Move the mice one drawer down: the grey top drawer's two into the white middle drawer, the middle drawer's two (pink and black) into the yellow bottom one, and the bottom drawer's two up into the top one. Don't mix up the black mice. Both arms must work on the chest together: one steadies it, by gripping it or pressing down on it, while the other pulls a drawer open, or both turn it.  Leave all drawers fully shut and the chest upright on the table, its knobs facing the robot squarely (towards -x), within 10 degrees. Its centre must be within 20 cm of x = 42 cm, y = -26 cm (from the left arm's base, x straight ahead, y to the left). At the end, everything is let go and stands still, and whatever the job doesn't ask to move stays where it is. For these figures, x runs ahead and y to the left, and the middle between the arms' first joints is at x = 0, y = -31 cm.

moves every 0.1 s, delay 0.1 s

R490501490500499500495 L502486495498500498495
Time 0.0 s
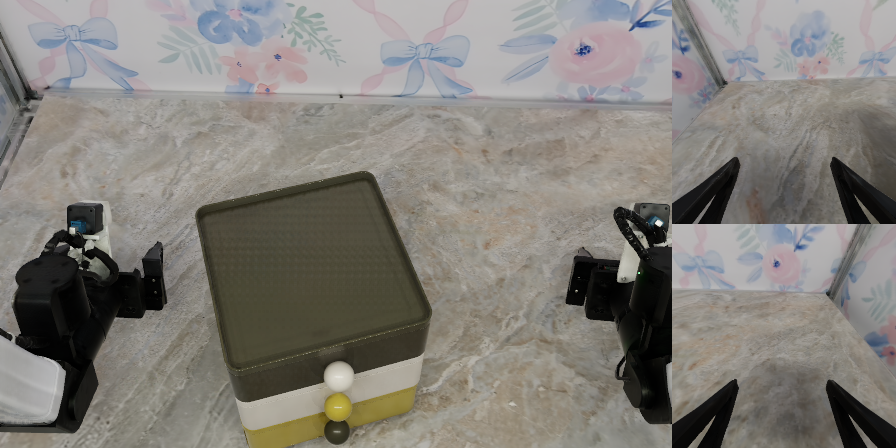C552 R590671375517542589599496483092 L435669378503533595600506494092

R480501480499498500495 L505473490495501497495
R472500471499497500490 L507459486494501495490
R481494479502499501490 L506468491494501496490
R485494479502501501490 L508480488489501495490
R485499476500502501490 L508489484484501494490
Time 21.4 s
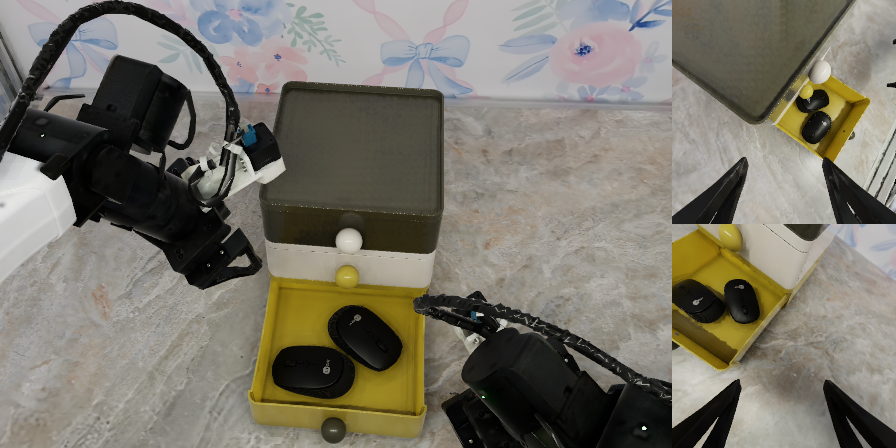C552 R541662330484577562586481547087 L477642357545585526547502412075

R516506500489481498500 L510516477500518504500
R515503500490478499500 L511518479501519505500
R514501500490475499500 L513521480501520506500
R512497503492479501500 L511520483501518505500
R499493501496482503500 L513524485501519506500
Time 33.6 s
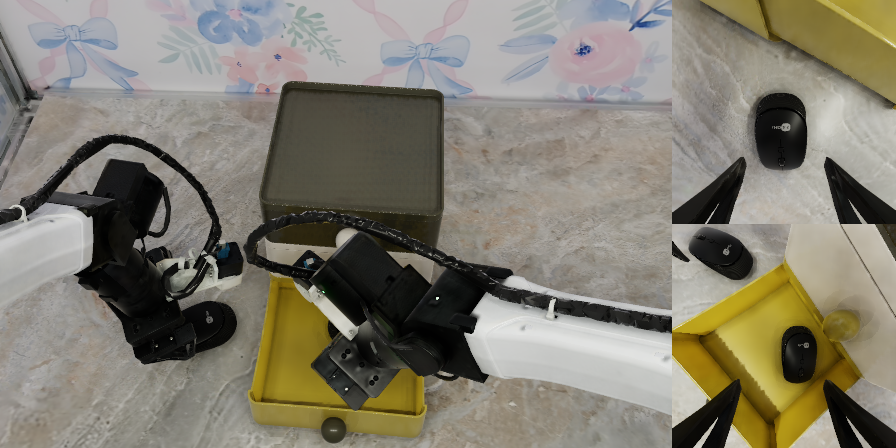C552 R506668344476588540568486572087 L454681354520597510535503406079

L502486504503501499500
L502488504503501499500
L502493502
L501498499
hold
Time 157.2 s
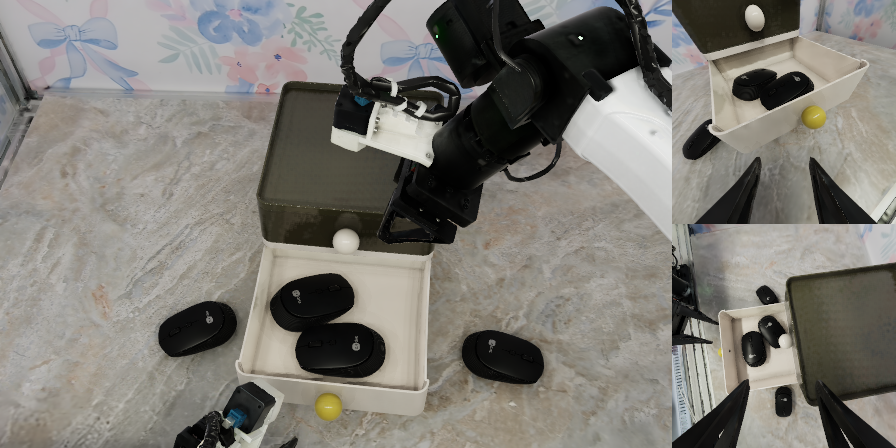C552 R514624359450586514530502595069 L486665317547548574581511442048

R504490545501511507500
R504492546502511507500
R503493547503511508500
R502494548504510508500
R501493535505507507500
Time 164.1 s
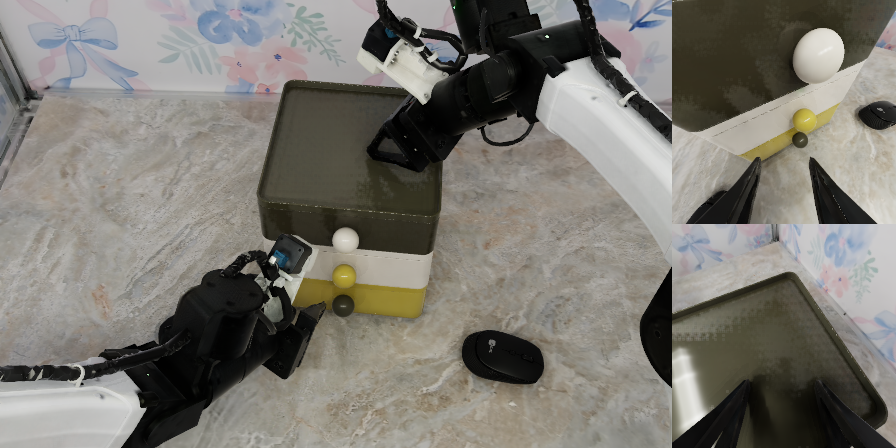C552 R515635394442574535555504583068 L494664355546548575582511443048

R501505498 L515453498505471493500
R501506498 L512445507506467492500
R501506498 L506452509505466494500
R501506498 L493481507501473499500
R501506498 L484502503499481503500
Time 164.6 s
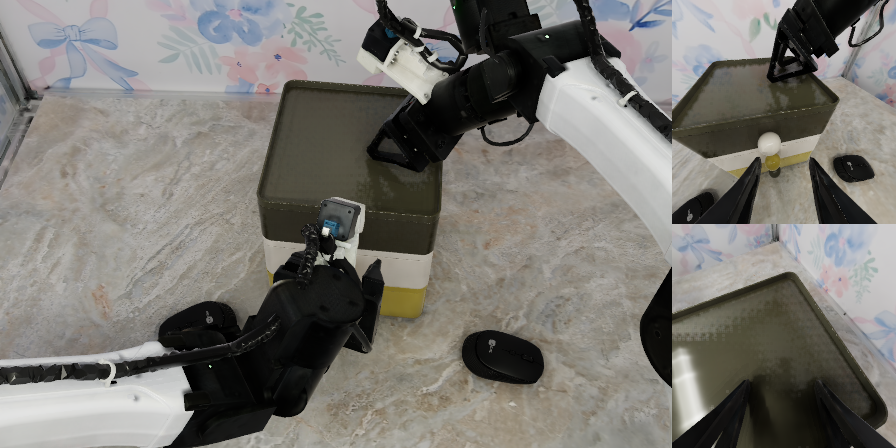C552 R515635394442574535555504583068 L508641354530536588594502467048

R501506498 L480514499498488505500
R501506498 L485514498498493505500
R501506498 L490511499499495504500
R501505498 L492510499499496503500
R501506498 L494509499499497503500
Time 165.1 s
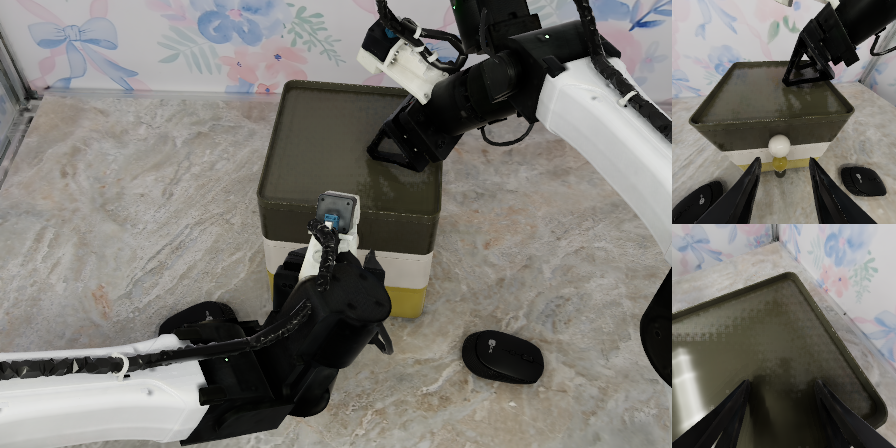C552 R515635394442574535555504583068 L505641355519536591598503478048

R501506498 L495508499499499503500
R501506498 L497506499
R501506498 L498504499
R501505498 L500502499
R501506498
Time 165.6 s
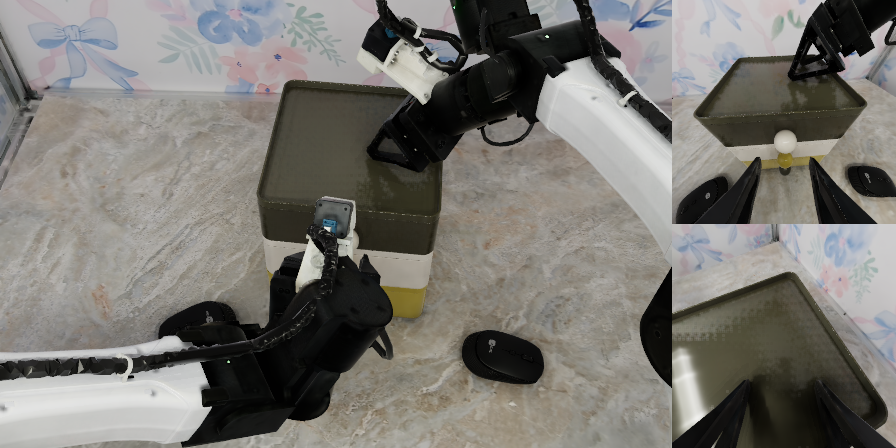C552 R515635394442574535555504583068 L504643355516537591598505480048

R501505498
R501505498
R501506498 L502503507
R501506498 L503505514
R501506498 L506507520
R501506498 L507506524
R501506498 L508500519501502497500
R501506498 L510493514502503495500
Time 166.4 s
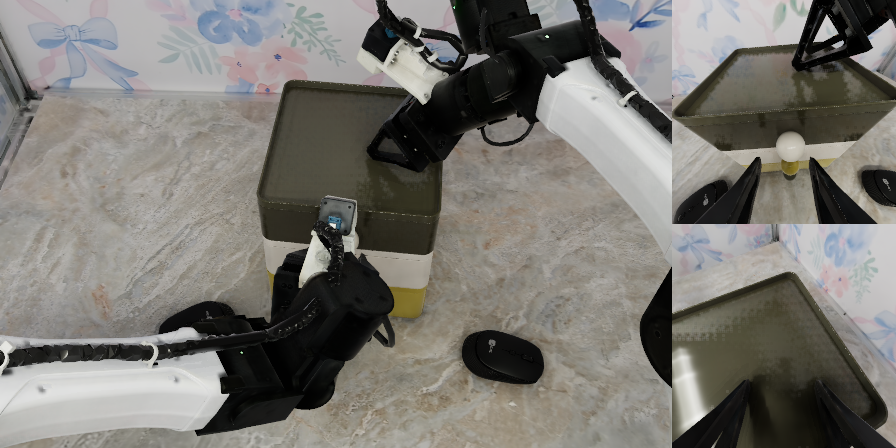C552 R515635394442574535555504583068 L503649360513540591598509482048

R501506498 L510488509502503495500
R501506498 L510487507503503495500
R501506498 L509488506502502496495
R501505498 L508488506502502496495
R501506498 L507489506502502496490
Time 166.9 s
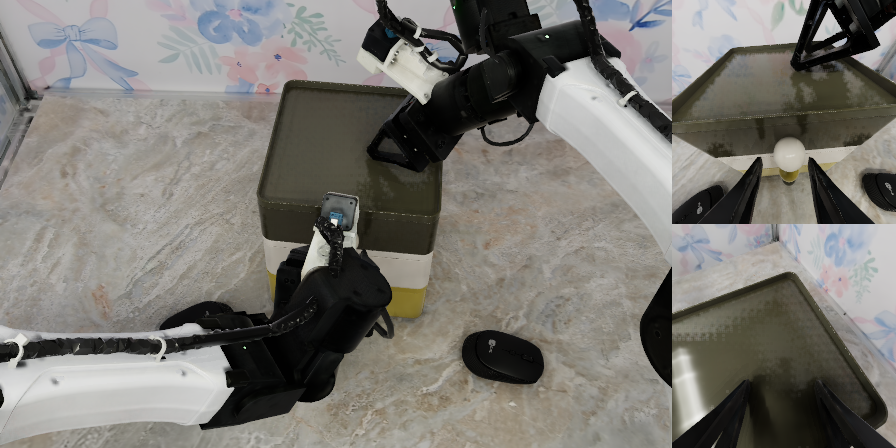C552 R515635394442574535555504583068 L504649361515539591598508481045

R501506498 L507489506502502496490
R501505498 L506490505502501496490
R501506498 L505493503501501497490
R501505498 L503496501500501499490
R501506498 L502499500500501500490
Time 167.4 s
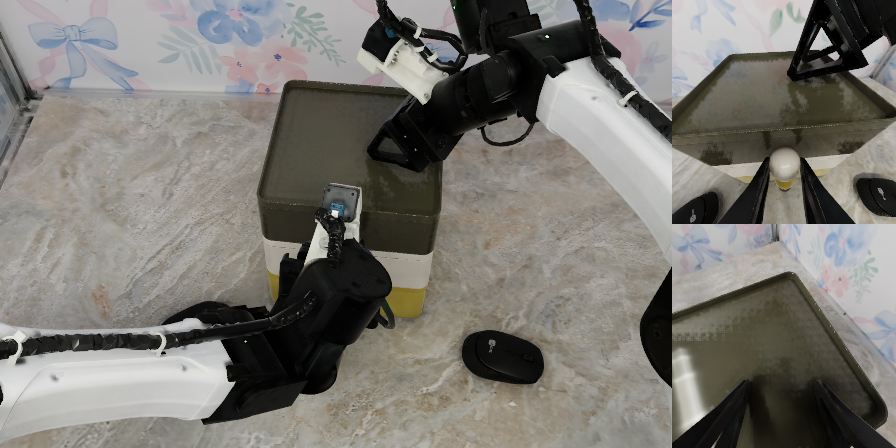C552 R515635394442574535555504583068 L505647362517538591598505480029

R501506498 L501499500500500500495
R501506498 L501499500500500500495
R501505498 L500499488500500500495
R501506498 L499499475500501500505
R501506498 L497499462
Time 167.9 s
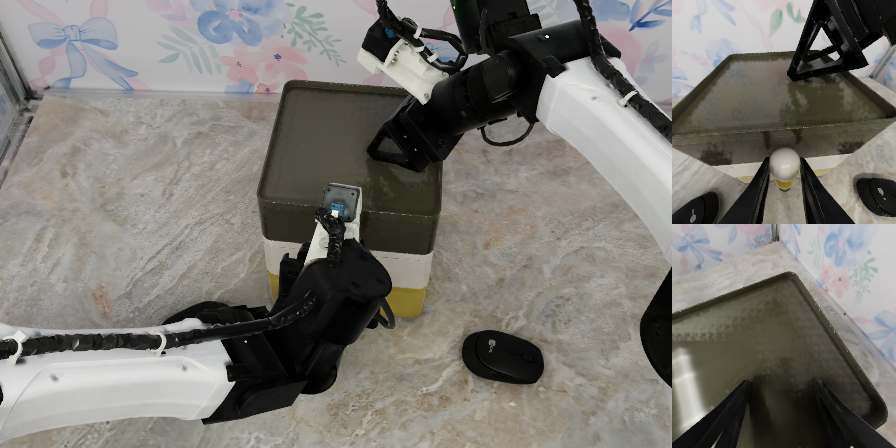C552 R515635394442574535555504583068 L505647362517538591598505480029

R501505498 L494499450
R501506498 L494499454
R500506499 L493499454
R500506499 L493498453
R500505499 L493498457
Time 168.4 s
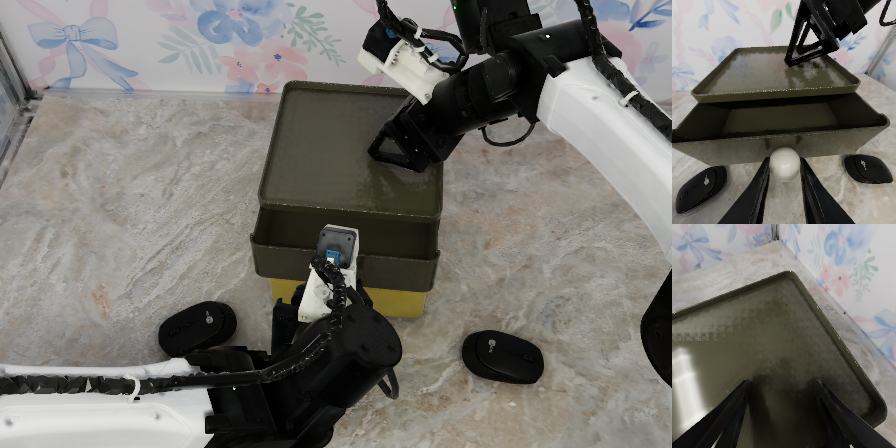C552 R516635394442574535555504583068 L504647348516538591598506480029

R500505499 L493498455
R500505499 L492498454
R500505499 L492498457
R500505499 L492497463
R499505499 L493497469
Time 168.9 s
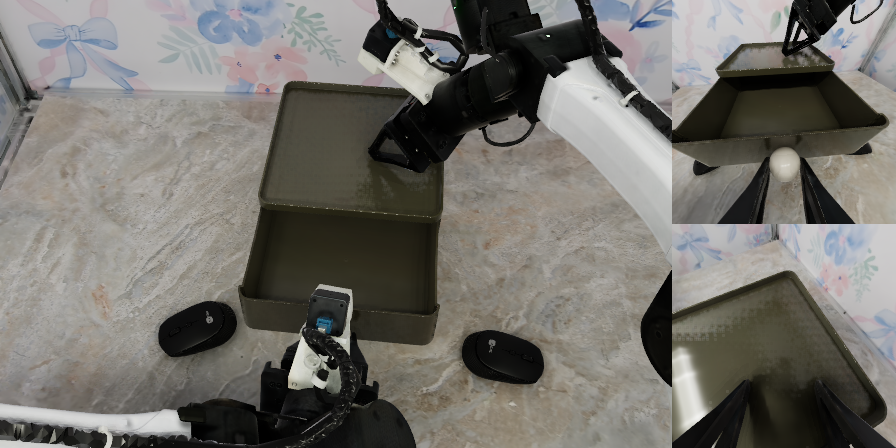C552 R516635394442574535555504583068 L502647333516537591598506480029

R500505499 L493497474
R500505499 L493497478
R500505499 L494497481
R499505499 L494497483
R499505499 L494497488
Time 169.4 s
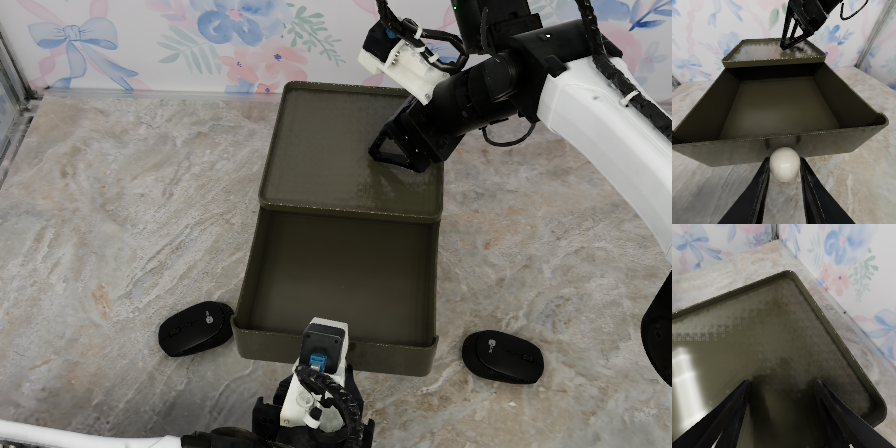C552 R516635394442574534555504583068 L501647325517539591598506479029

R499505499 L495496492
R499505499 L495496495502499500521
R499505499 L495496496503499500521
R499505499 L494497497503499501513
R499505499 L492500498503499502500
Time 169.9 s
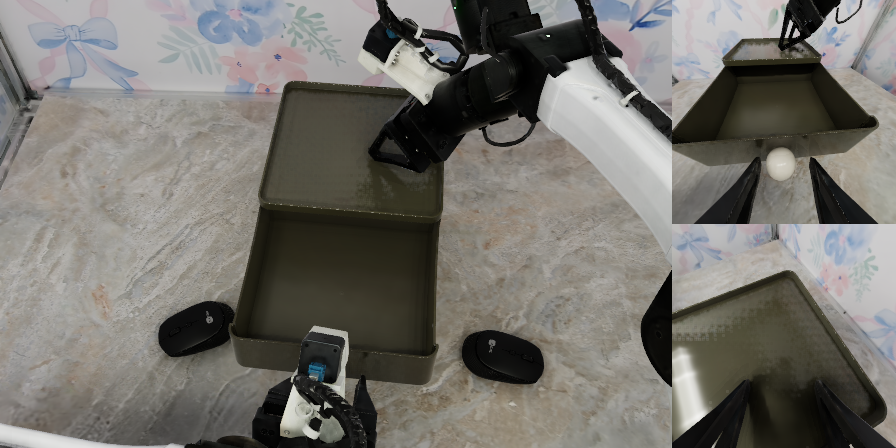C552 R516635394442574534555504583068 L502646322519539590598503479049

R499505499 L492500499503498503500
R499505499 L492500500503498503500
R499496499 L493498495502499502500
R499488499 L495497490
R499482500 L496496487
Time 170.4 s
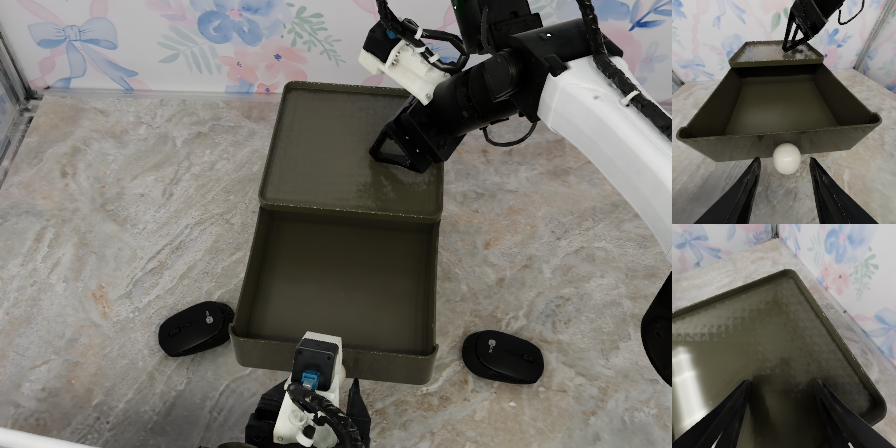C552 R516635393444576534556504583068 L500646321517537591598505479049

R495478503 L498494489
R493474505503498505500 L497495492
R491472507505498506500 L497496494
R489469509507498507500 L497497495
R488467511508498508500 L498497495
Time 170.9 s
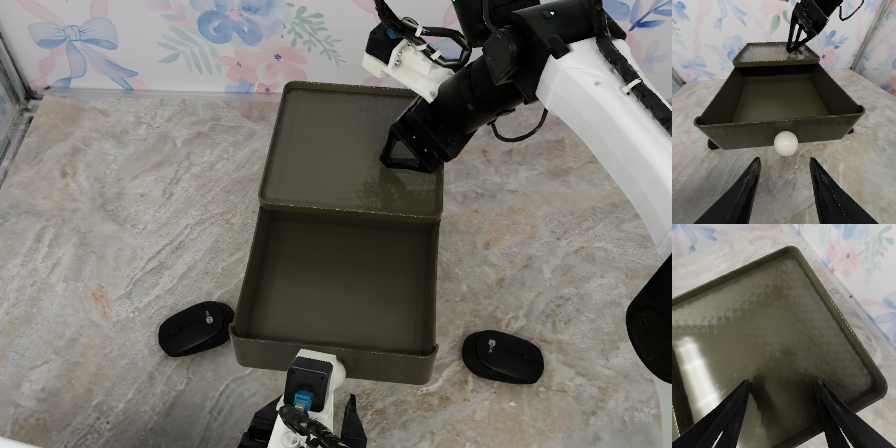C552 R519635390450582527557507582068 L500644317518537591598504479049

R486464513510498509500 L498497495
R485461514511498510500 L498497495
R484461515512498511500 L499498496
R483461516513497512500 L499498498
R482463517514497512500
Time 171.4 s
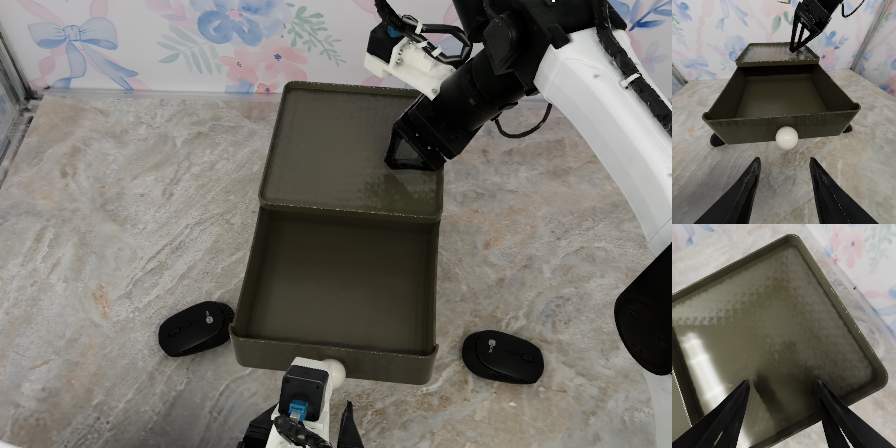C552 R520635389452585524558509581068 L499643315517537591598504480049

R482463518514497513500
R482463519515497513500
R481463519515497513500 L501499500
R482465518514497513500
R484469516513498511500
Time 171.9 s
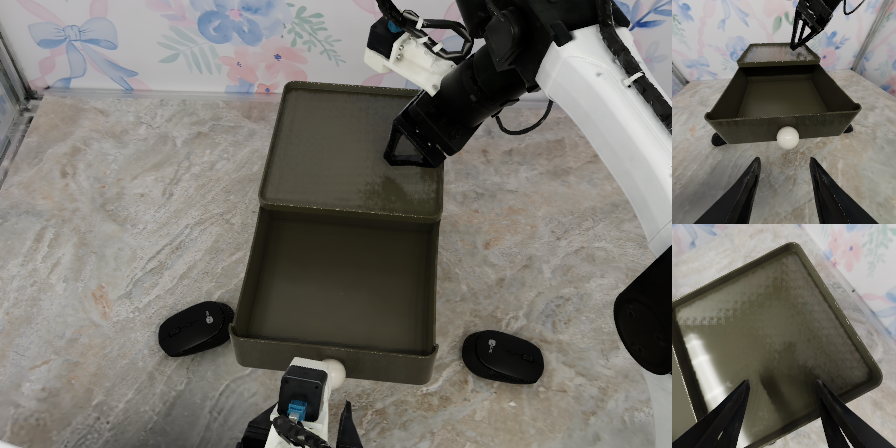C552 R519632390451583525557509582068 L499643315517537591598504480049

R487476514510498509500
R491482511508499506500
R494486509507500504500
R497493507505500502500
R499497504
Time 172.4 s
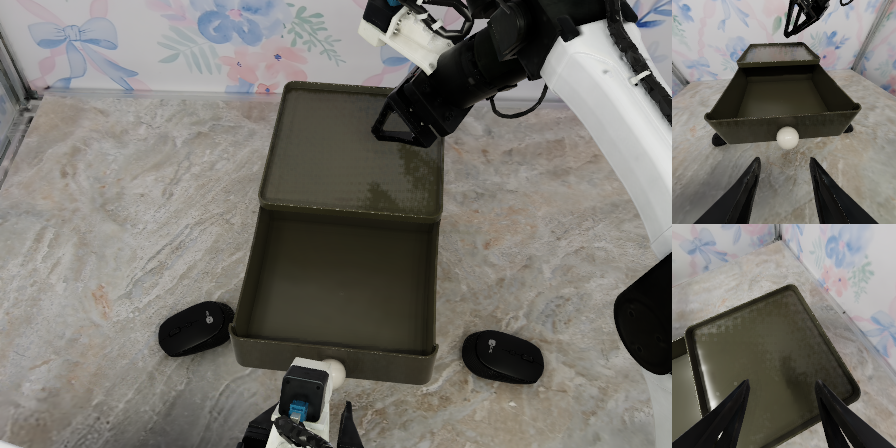C552 R516626393443576531555506583068 L499643315517537591598505480049

hold
R501501499
R502502498
R502502498
R502500498
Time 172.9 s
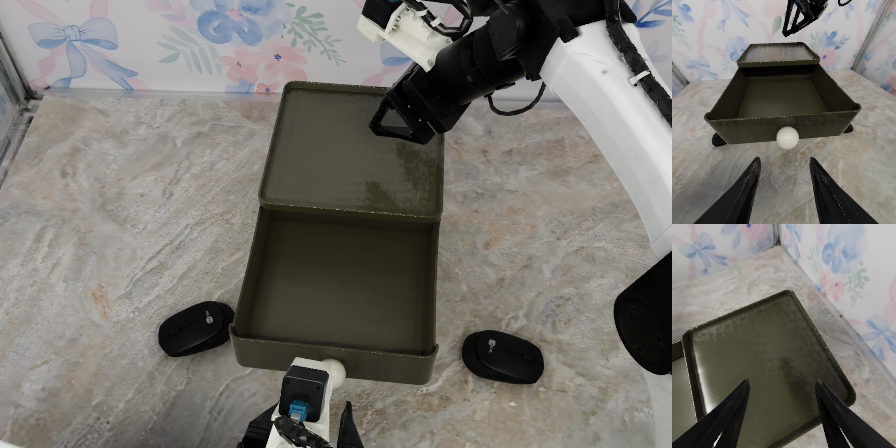C552 R516626394443576532555506584068 L499643315517537591598505480049

R501497499
R501497499
R501497499
R501496499
R501497499
R501498499
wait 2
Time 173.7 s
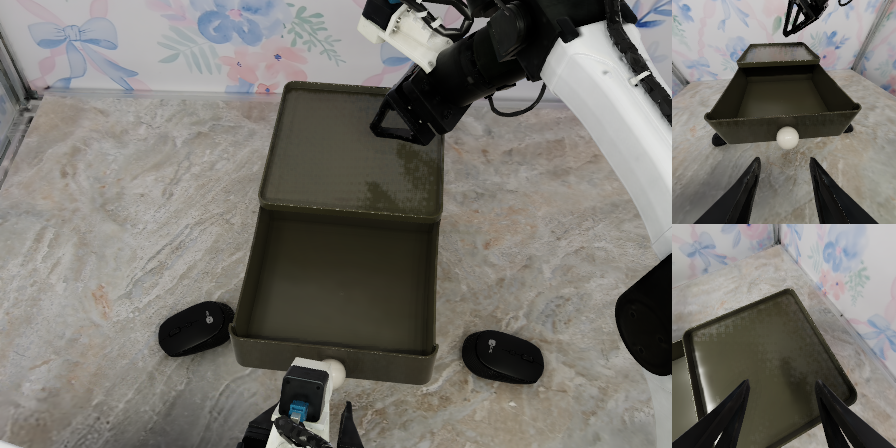C552 R516626394443575532555505584068 L499643315517537591598505480049

hold
R501502500
R501502500
hold
R500502500
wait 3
R512501491498498499519 L492502500497503502536
R524501482497496498519 L483504499493507504536
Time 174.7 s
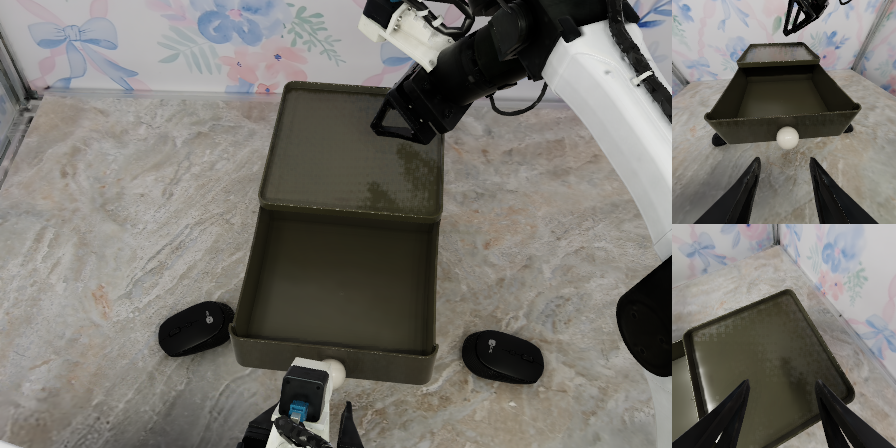C552 R516625393443576533555505583073 L499643315517537591598505480058

R534499474497495497510 L475507499490510505518
R536495470498493498500 L471511500487511506500
R533495468499491499500 L473515501486512507500
R529500467498490500500 L474520503485512509500
R527510467497489499500 L474522505485514509500
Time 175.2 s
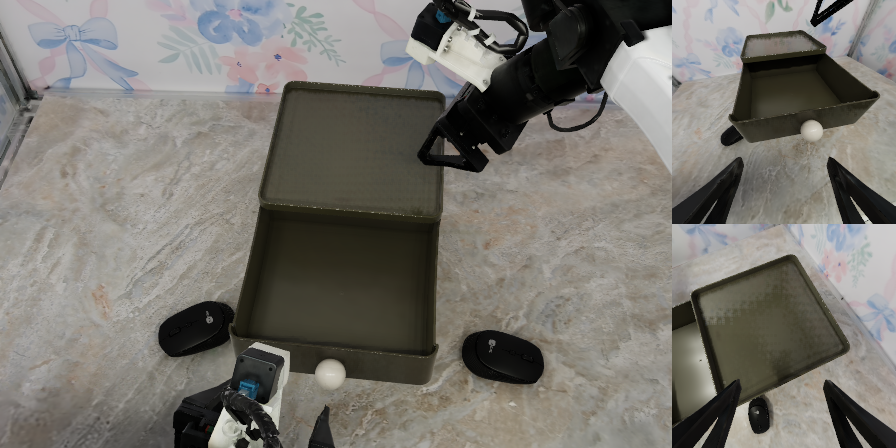C552 R530626384447580528552505585087 L488643316524546586595508469085

R526515468497489499500 L475522505485515509500
R525517468497489499500 L476522505485516508500
R522520470498490499500 L480522506486518508500
R520522471499490499500 L482524508486519508500
R518525472499490499500 L485524508486521507500
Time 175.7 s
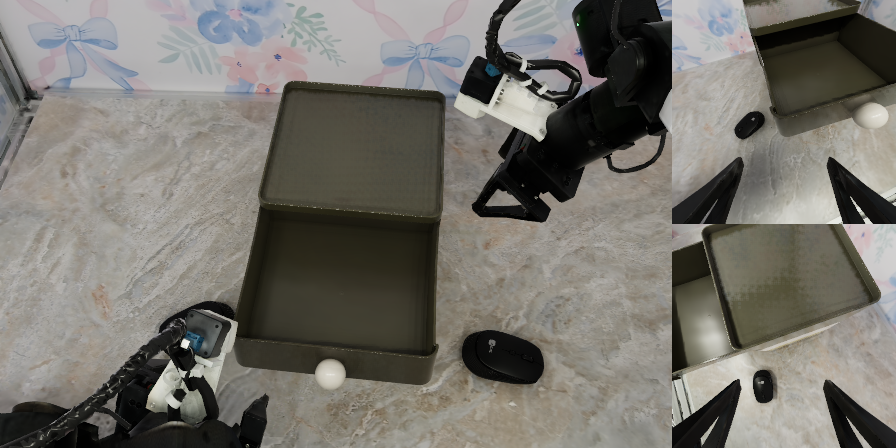C552 R543633371449583520545507589087 L474648322526560575591511460085

R515527476501491500500 L489522509487524505500
R513529479502491500500 L493521510487526504500
R511530481502492500500 L497520511488529502500
R509531484502492500500 L502518512490531500500
R509533486502493500500 L506517514492532499500
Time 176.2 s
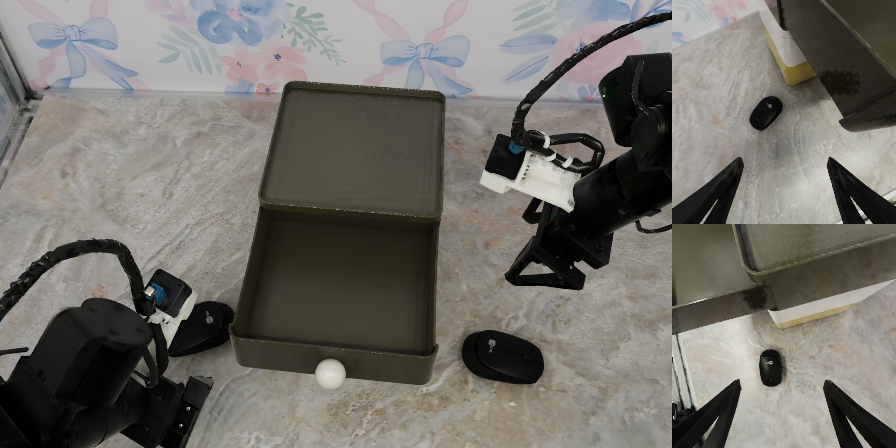C552 R550646359451586513538508592087 L460656331524576561585513450085

R508535486502493500500 L508516517494532498500
R508536487502493499500 L509513521496532497500
R507537488503493499500 L508507525499530495500
R506537489503494499500 L507501530502528495500
R506539490503494498500 L507500533504527494500
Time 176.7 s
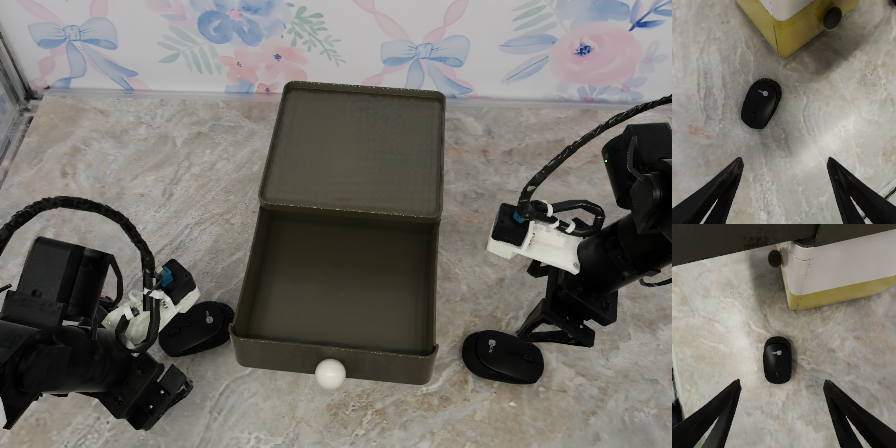C552 R554662351452588508531508595087 L454668337530588536570505429085

R506537492503495498500 L507501533505525495500
R505534494503495498500 L507502531505522495500
R504527497503496499500 L508500525505518495500
R503516500502497499500 L508500523505515494500
R501508502 L508500521504513494500
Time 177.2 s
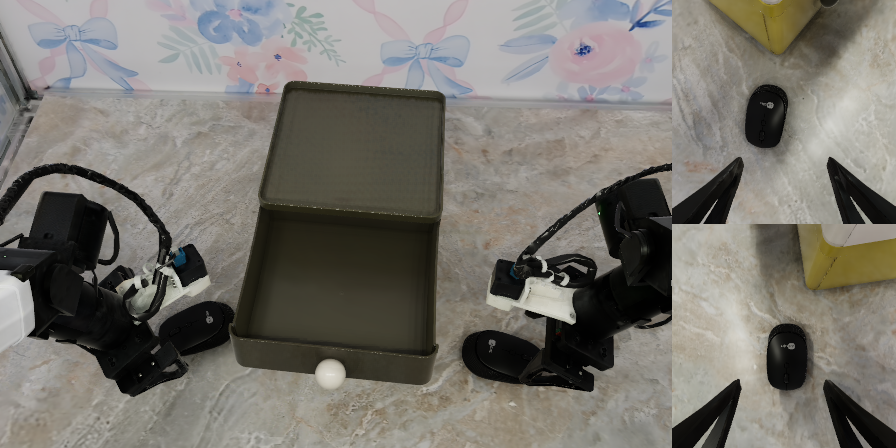C552 R556675346454589507526506596087 L453674346535591523552502414085

R501505502 L507501519503511494500
R500505500 L507500517503509494500
R500505498 L507498515503507494500
R500505498 L507497513503506493500
R500505498 L507498512503505493500
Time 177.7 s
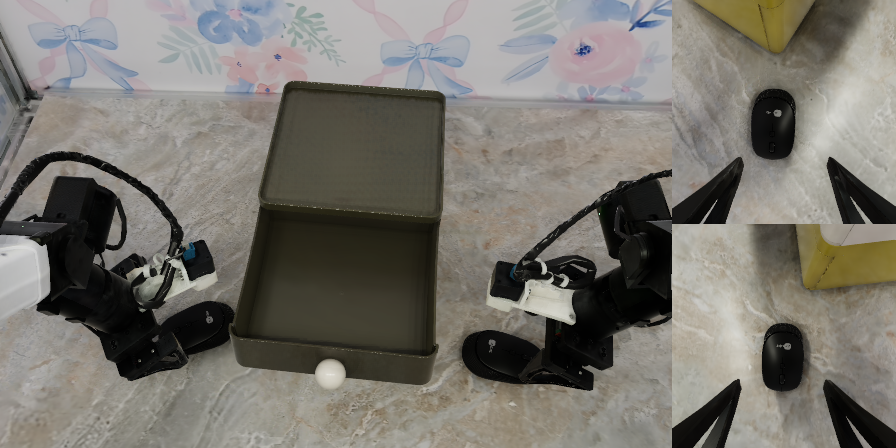C552 R556675347455589509525503597087 L452678351535592517542501409085

R500505498 L507499511502505493500
R500503498 L507499512502505493500
L507496511503504493500
L507494508503503493500
L508493505503502492500
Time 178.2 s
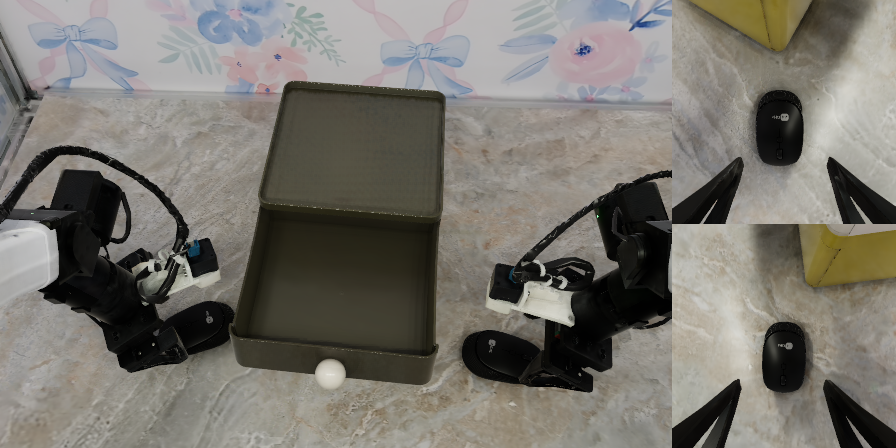C552 R556676346455589507525505597087 L452680353535593514537500407085

L508493505503501492500
L508494504502501492500
L508493504502500492500
L507494504502500493500
L506495504502500494500
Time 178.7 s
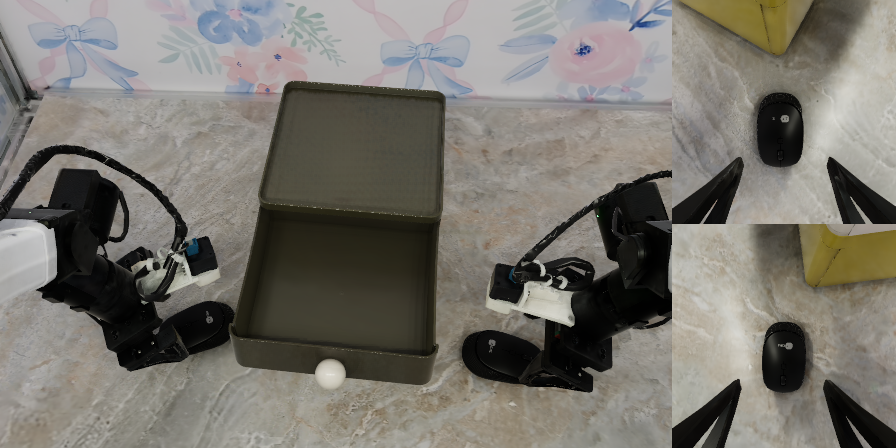C552 R556676346455589507525505597087 L452679353537592515537500407085

L505496503502500496500
L503498502
hold
hold
hold
